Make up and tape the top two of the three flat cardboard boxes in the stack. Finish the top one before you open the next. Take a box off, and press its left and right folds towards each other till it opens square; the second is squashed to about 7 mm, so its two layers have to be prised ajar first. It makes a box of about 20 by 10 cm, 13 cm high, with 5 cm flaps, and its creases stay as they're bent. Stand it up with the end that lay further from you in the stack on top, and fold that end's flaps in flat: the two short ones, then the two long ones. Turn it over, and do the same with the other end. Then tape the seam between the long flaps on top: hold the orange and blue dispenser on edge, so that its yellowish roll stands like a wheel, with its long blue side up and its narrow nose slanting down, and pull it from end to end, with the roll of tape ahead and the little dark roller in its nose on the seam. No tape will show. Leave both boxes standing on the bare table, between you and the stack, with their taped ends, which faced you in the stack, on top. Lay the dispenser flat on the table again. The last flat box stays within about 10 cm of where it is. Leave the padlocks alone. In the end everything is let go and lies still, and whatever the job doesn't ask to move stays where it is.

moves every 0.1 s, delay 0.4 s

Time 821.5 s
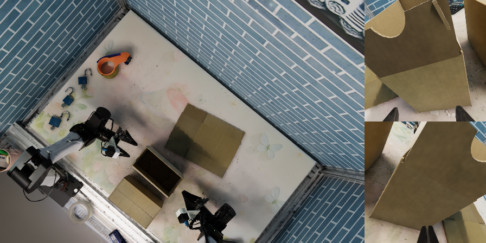C585 R505814202433527570547443567000 L453813245584526452445538425059

R501499502
R501499501
hold
hold
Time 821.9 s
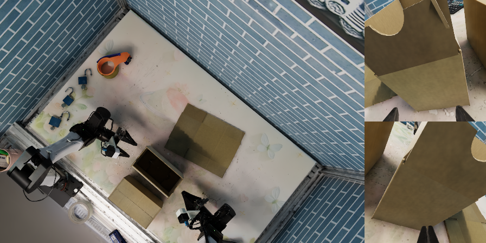C585 R505814201433527569548445568000 L453814244583526451445537425059

R500498502491502503524 L501503499498499505464
R500497503482503506524 L501505499496499510464
R503488505473505507516 L502504500495498516481
R503482505467507508500 L504499504495498519500
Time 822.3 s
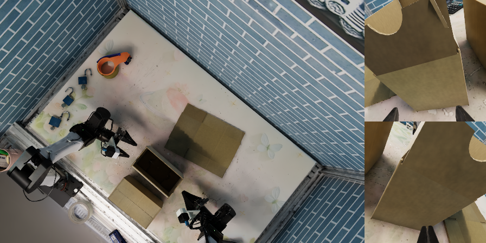C585 R505814202433527569548445568000 L452814244583526451445537425059

R499474500463508508500 L504494503496498522500
R495470494460510508500 L501492500496499525500
R492465486458512507500 L495490495496499527500
R490463479457513506500 L491487492496500527500
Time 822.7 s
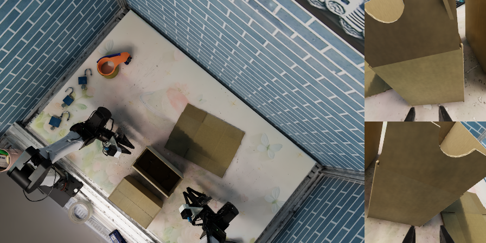C585 R509810204436535568553455572023 L452816245582532452444528422024

R488459475460515503500 L487482490496501526500
R487457473463516501500 L486478489497501524500
R477471493474513497500 L493473488497501517500
R470485514483510494500 L501469486497500510500
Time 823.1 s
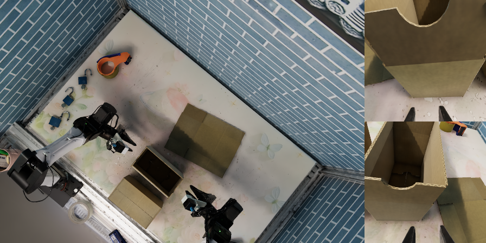C585 R511796207441553561561479576023 L454813247574548453441514420024

R461508529485506494500 L506468487498500505500
R462519538486506494500 L508469489
R465518543490505493500 L507474493500500501500
R466517544493504492500 L506479496501500500500
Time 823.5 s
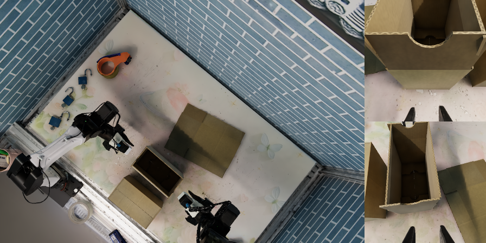C585 R506780205450569552570496571023 L452806247564560452439501420024

R477526532496502493500 L504485497501501499500
R487536520498501495500 L504487497
R496537509500501496500 L503488497
R498534504502501496500 L504489497
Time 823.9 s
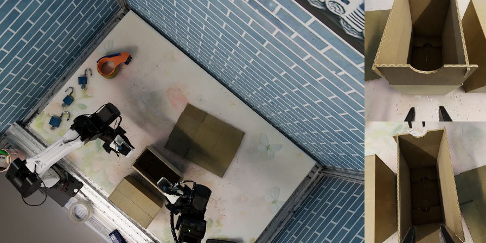C585 R490783214454578542569503572023 L454799245562562452439499421024

R499525504503500497500 L504489497
R498518505504500497500 L504490497
R496508504504499498500 L504490497
R495504501504499498500 L503491498
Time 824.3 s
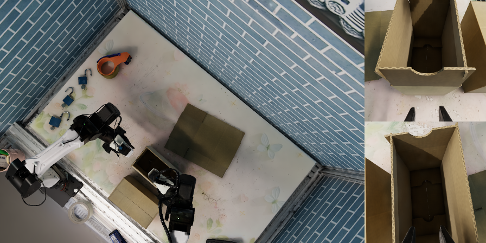C585 R485792217457582538570504571023 L454798245562562452439499420024

R494501500503498498500 L501494498
R494500499503498498500 L500497499
R494501499502498499540
R495503498501498499540
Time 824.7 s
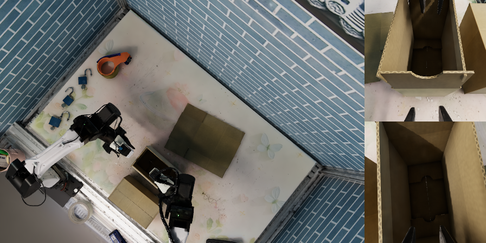C585 R485798217458583537571504570023 L455797244562562452439500421024

R495489496501497501540
R495474494502496504529
R496454496506494506519
R497439499511492507505
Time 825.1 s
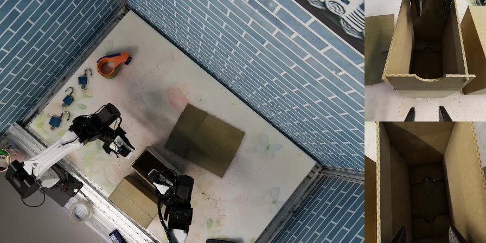C585 R484797216458582538571503571052 L455795244563562452439501421024

R515459488516492510460
R531486475519492512460
R535509464514494513460
R529516466511495512472
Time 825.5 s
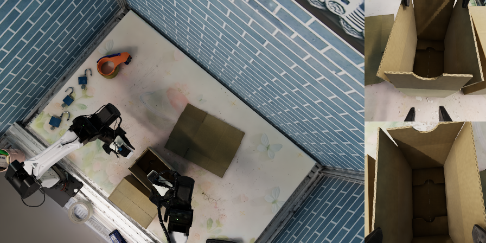C585 R484790216455581539570504572091 L455795244563562452439501421024

R517507479511494509482
R511501485511494507495
R507498492509495504500
R504500494506496502500
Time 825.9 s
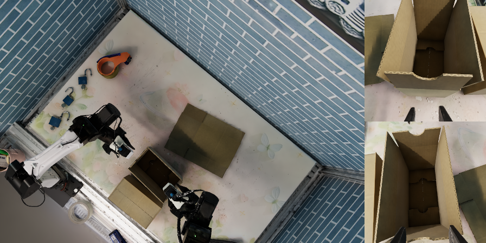C585 R497785208449570549571503570035 L455795244563562452439501421024

R501502495504496501500
R499503496502497501500
R498503497502497502500
R496503497501497502500
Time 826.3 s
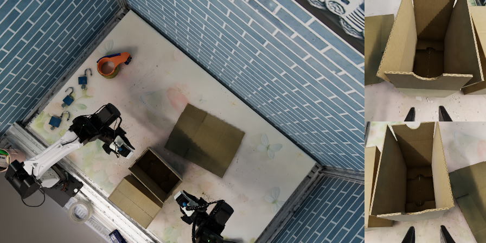C585 R504786204445564554571501570024 L455795244563562452439501421024

R495503498501497502500
R495503498501497502500
R495503499501497502500
R495503499501497502500
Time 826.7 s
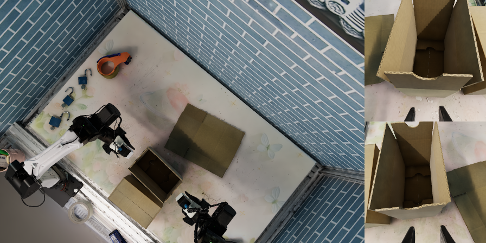C585 R505786203446564555571499571024 L455795244563562452439501421024

R496503499501498503500
R497503499
R498503499
hold
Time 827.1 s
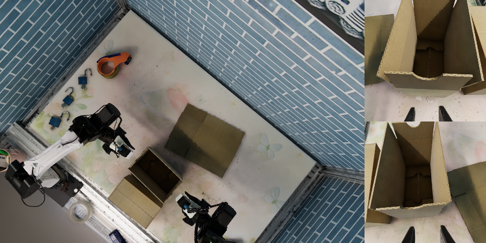C585 R505786203446564554570499571024 L455795244563562452439501421024

hold
hold
hold
hold
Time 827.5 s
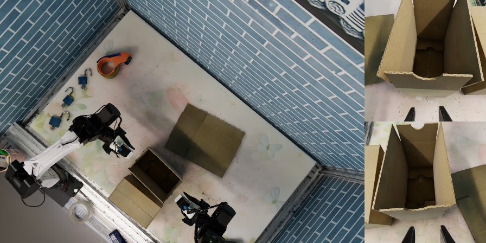C585 R504787202443562554569500573024 L455795244563562452439501421024

hold
R502502503502503498500 L502506499500502501500
R503502506506505496500 L503511498499503502500
R500513503505508495500 L507510498499504502500
R497519501504509494500 L510508498500505501500
R490513508503508495500 L517508492500503501500
R485504519502506495500 L521510486500501501500
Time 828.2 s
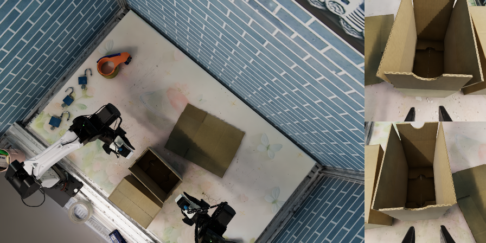C585 R504788202443562554569500572024 L455795244562562452438501421024

R485495526503504495500 L520511487
R489492525504504495500 L516512493
R491502526503505496500 L516517494500497501500
R489513528502505497500 L520522491501497500500
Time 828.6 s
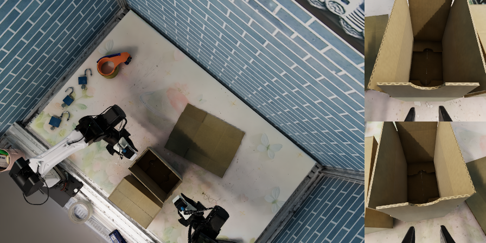C585 R500796200446562558573500568024 L458797241559562448435500424024

R489522524502504497500 L517532489501498501500
R491528520501503497500 L514537491501499502500
R497523512500503496500 L506534497498496506500
R501515506499502495500 L499528501497494509500
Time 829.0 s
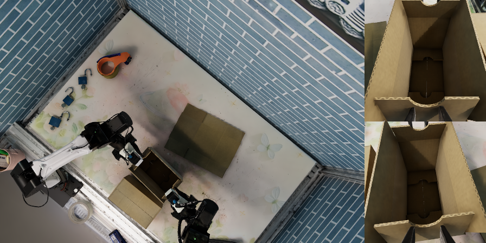C585 R494796206446561558573499568024 L464799236560561448434500425024

R501487503501499489500 L498499503490481518500
R499468499502495483500 L497478504483470528500
R498456498503493480500 L499473504479463537500
R497448499506492478500 L502471504477461539500
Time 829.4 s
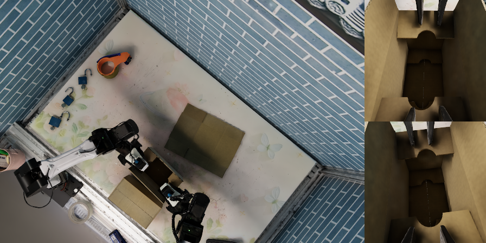C585 R489805209445562556573502569024 L467806232559561447434498425024

R497451500505493480476 L503471504479463536476
R496457500504495481476 L503475504479466534476
R483472494503499487492 L518489513486477525491
R470486488503503492500 L532501521492487516500
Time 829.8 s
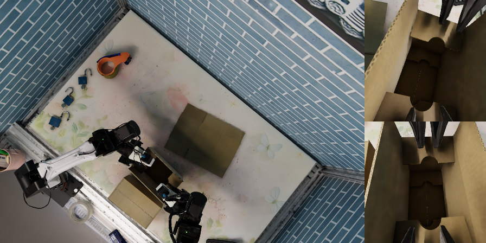C585 R488798209449567554569494573024 L469800232557566451457473414024

R465494483503504495500 L535512523497494510500
R471495485504505497500 L530515521499496507500
R482493493504505498500 L521511516500497505500
R487493497504505498500 L517505514501498503500
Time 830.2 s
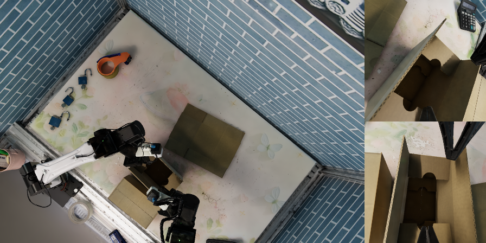C585 R483786209453571553561483577000 L475788234554570454489452413000

R490493500503504498500 L511499512502499501500
R492495501503503498500 L507495509503499500500
R496494503504503498500 L503495508503499500500
R499494504505502498500 L503496507503499500500
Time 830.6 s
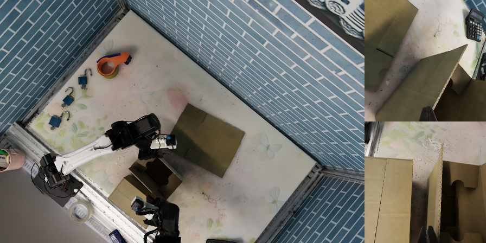C585 R472788201453573550559484579000 L485791240552572454494449414000

R501492505505502498500 L502498507503499500500
R501491506506502498500 L502501507
R501490506506502498500 L501504507
R501490506506502498500 L502504507
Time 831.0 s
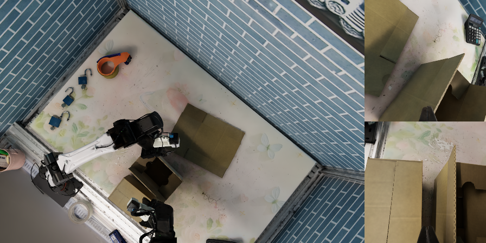C585 R468789199452574547559487580000 L488787241554571455493450414000

R501490507506502498500 L502505507
R501490507506502498500 L502505507
R501490506506502498500 L502506507
R502493505504502498500 L501506506
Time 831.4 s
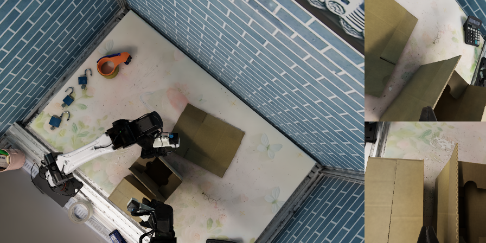C585 R468790198452574547559487580000 L488786241554571455493450413000

R502495504503502499500 L500505504
R501498503 L500502503
R500499502
hold
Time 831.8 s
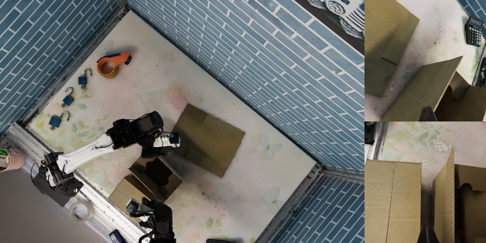C585 R468788199453573550559484579000 L489786242554572456494451413000

hold
hold
R498510507 L506499496502500495500
R495519515500501500500 L512498491503500492500
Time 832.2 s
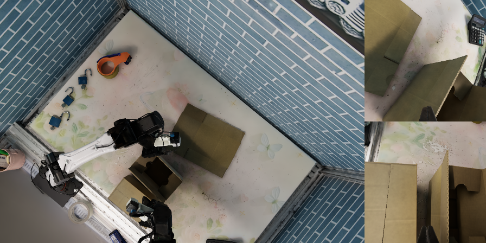C585 R468787200455572552560482578000 L489787242553573457494452413000

R492532518 L514511486503499493500
R490541518498500500500 L514515480502499494500
R495524518500498501500 L507505480501499494500
R500503520502497501500 L502493483501499494500
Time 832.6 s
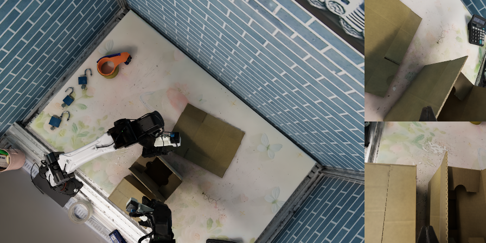C585 R468788201454572553560481578000 L489789242554572457494452412000

R504493518502497501500 L497483487501498494500
R505491515501497502500 L494479486502499494500
R508494512500497501500 L492481485501499495500
R510498508499497501500 L491485485501499496500
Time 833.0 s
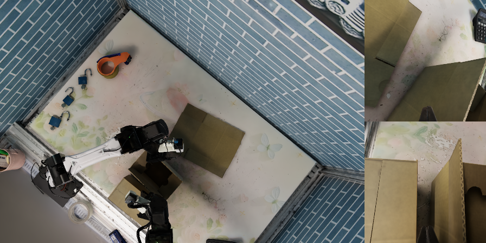C585 R465799204454574550560484579000 L491798237553573456494452413000

R509498508499497501500 L490488489500499497500
R509497509500497501500 L489489491500499497500
R511500508 L488491492500499497500
R513503506500498500500 L486494491
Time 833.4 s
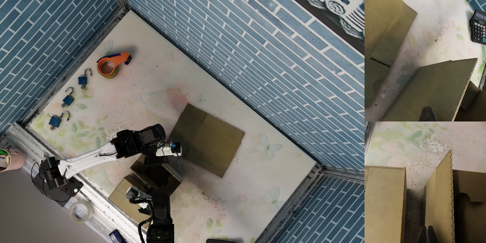C585 R467797209454573551559483579000 L490796233555572457493453412000

R513503504500499500500 L487499492500499499500
R512502503500499500500 L489502493499499501500
R508501502 L493500494
R506501502500499500500 L495497495
